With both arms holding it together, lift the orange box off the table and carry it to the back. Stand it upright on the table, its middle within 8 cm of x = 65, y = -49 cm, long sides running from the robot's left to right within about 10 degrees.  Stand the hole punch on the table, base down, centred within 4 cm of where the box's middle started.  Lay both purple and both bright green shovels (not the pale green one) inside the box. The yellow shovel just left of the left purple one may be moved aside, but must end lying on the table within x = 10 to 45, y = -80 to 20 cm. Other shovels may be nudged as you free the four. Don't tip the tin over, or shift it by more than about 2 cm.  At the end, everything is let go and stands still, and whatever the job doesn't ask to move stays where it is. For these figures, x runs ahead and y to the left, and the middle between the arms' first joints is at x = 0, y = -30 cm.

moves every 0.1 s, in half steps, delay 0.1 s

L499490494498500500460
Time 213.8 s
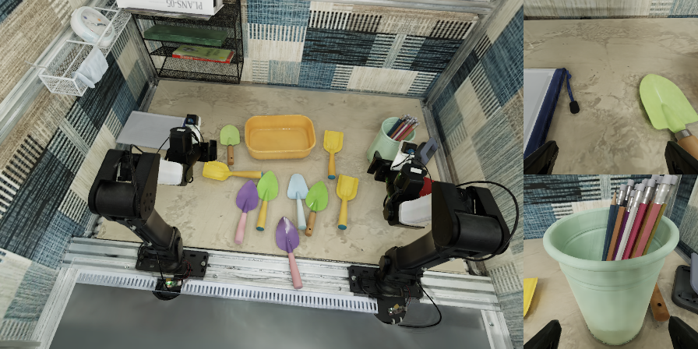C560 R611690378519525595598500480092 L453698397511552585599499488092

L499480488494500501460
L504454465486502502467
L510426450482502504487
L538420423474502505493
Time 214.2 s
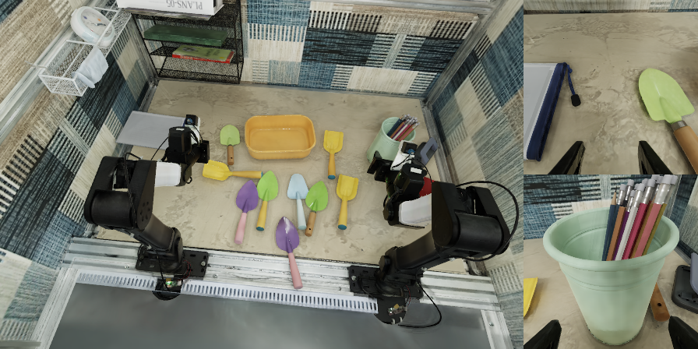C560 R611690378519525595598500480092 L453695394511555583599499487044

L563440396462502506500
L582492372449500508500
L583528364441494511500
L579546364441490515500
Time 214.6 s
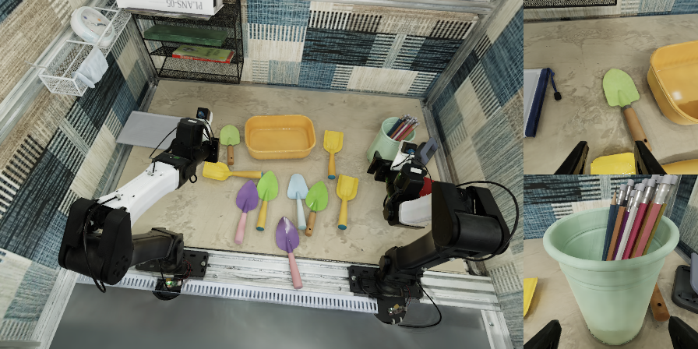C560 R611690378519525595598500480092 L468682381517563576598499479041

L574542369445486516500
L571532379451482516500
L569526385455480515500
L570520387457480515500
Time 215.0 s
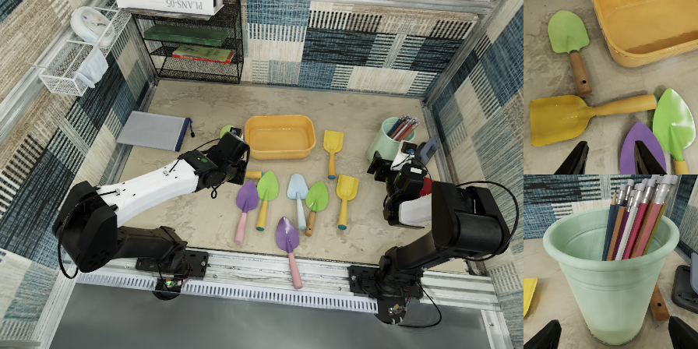C560 R611690378519525595598500480092 L487688361516582555597498474041

L570516389459480515500
L561514400465480514500
L550512412469482514500
L527508435475482511500
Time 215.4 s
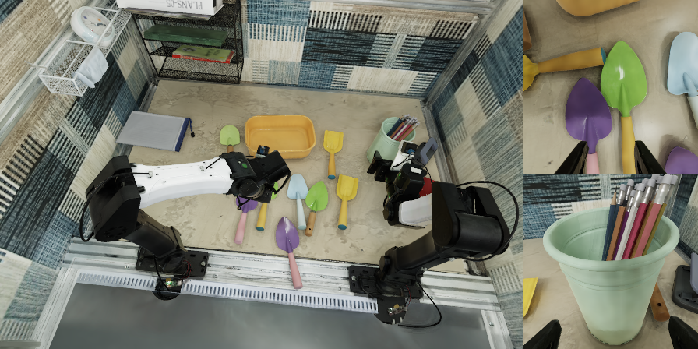C560 R611690378519525595598500480092 L504691344511592539597499475041

L513504452481486508500
L497500472487488508500
L490498483491492507500
L489496489495494507500
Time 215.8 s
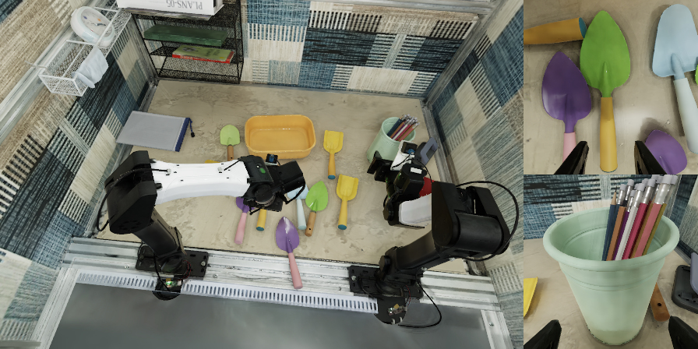C560 R611690378519525595598500480092 L509692338508595532598498480041

L489496491497496506500
L489496493497498506500
L491496493497498506500
L493496495
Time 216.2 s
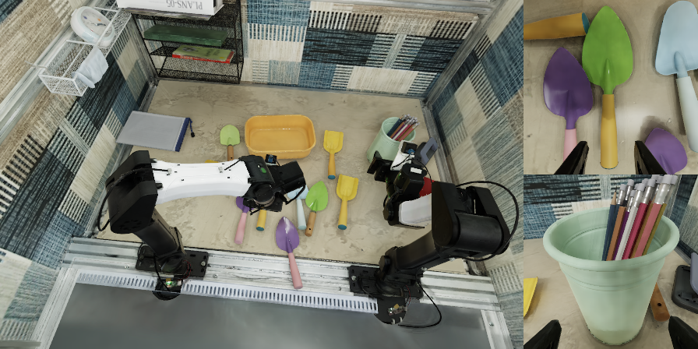C560 R611690378519525595598500480092 L508692337506595531598499482041

L493498495
L496500496
hold
hold
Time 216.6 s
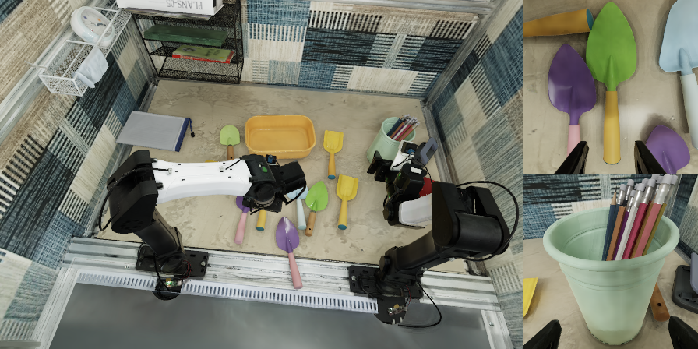C560 R611690378519525595598500480092 L507692337504595530598501482041

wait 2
L502510500
L502520496
L501546494
L499574490500498500500
L497582492
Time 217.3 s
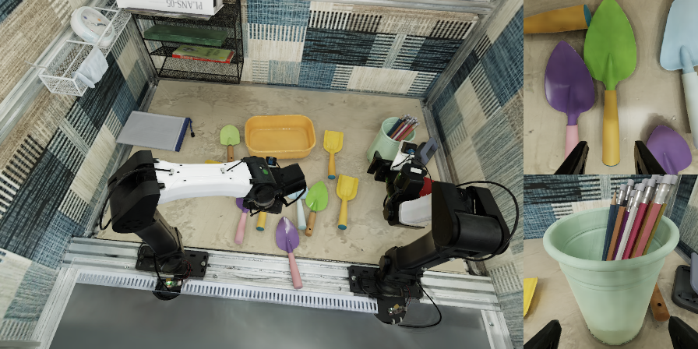C560 R611690378519525595598500480092 L507695336504595529598501482041

L502574498
L508558503503498494500
L511550507505498491500
L509544505503498494500
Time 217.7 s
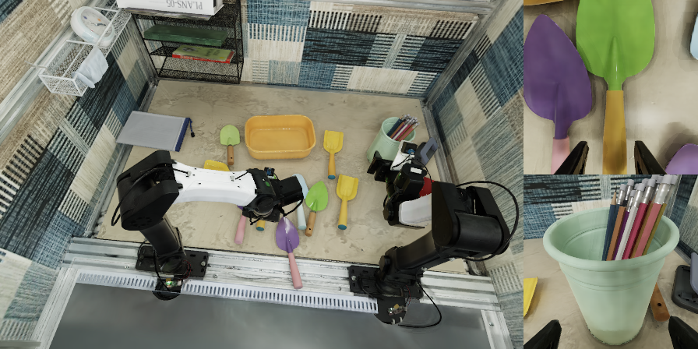C560 R611690378519525595598500480092 L506706335502596529598503483041

L504540504
L502528504
L500518504
L496510502
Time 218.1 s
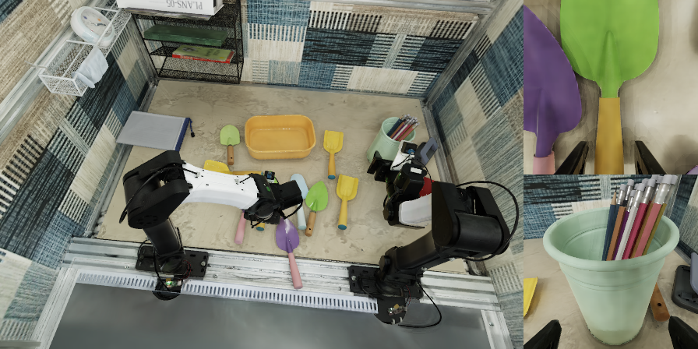C560 R611690378519525595598500480092 L507710335503596529599502483041

L494510501
L492510501
L490510501
L492508501
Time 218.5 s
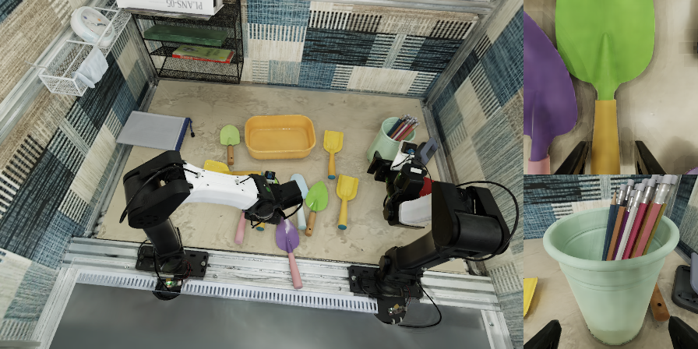C560 R611690378519525595598500480092 L508711335504596529599501483041

L496504502
hold
hold
hold
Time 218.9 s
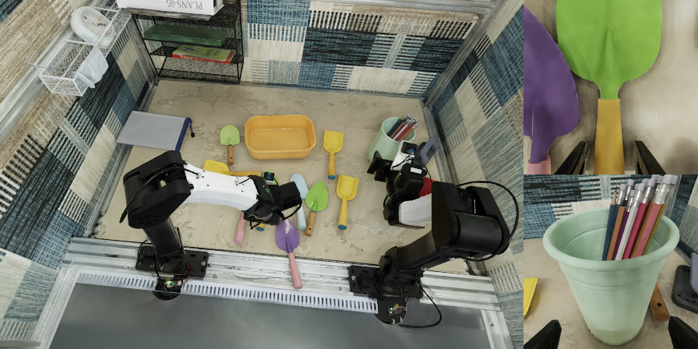C560 R611690378519525595598500480092 L507711335504596529599501483041

hold
hold
L498500500502500500460
L498500500502500500460
L498500500500500500478
